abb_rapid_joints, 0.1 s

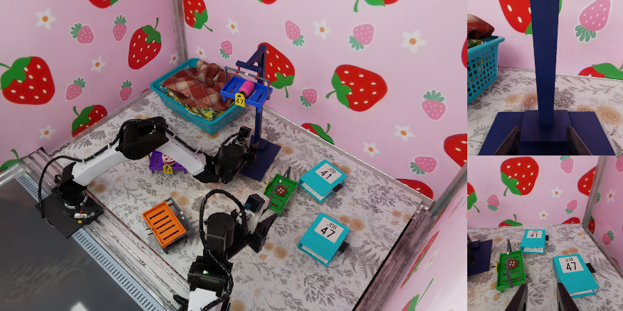R joints 28 24 20 -7 33 6, 252 -274 228, 98 -9 -17, -10 -100 0, 29. L joints -43 147 93 41 -54 -9, 538 7 63, 97 22 -13, 22 -98 -2, 45. Camera -173 -534 1025, 49 43 -76, 65 -76 -1
T_ROB_R: MoveAbsJ [28.5,23.9,19.6,-7.0,33.1,5.9], vmax, fine, tool0;
T_ROB_R: g_MoveTo 29.4;
T_ROB_L: MoveAbsJ [-42.7,147.3,92.7,41.3,-53.9,-9.2], vmax, fine, tool0;
T_ROB_L: g_MoveTo 44.8;

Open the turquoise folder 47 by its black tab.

T_ROB_R: g_MoveTo 30.1;
T_ROB_L: MoveAbsJ [-42.6,147.4,93.2,41.3,-53.8,-9.4], vmax, fine, tool0;
T_ROB_L: g_MoveTo 44.9;
